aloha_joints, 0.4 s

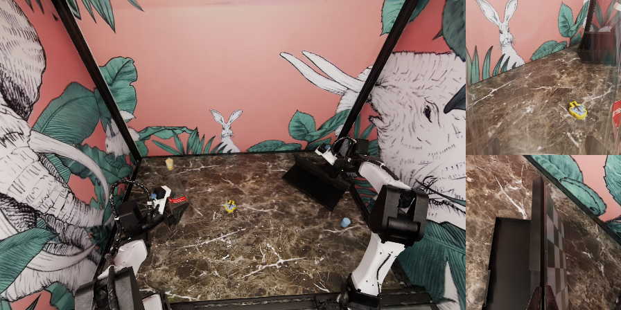R joints -16 114 91 -32 -33 -55, 504 -359 151, 62 37 -69, 67 -71 22, 4. L joints 19 73 27 25 59 18, 337 265 182, 73 -66 -19, -67 -74 2, 73. Camera -83 79 850, 70 -4 -72, -5 -100 0
[0.333, 1.281, 0.474, 0.429, 1.022, 0.319, 0.75, -0.275, 1.983, 1.589, -0.552, -0.567, -0.957, 0.04]

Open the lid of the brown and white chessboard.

[0.333, 1.282, 0.474, 0.429, 1.022, 0.319, 0.33, -0.274, 1.983, 1.588, -0.593, -0.585, -0.944, 0.00]
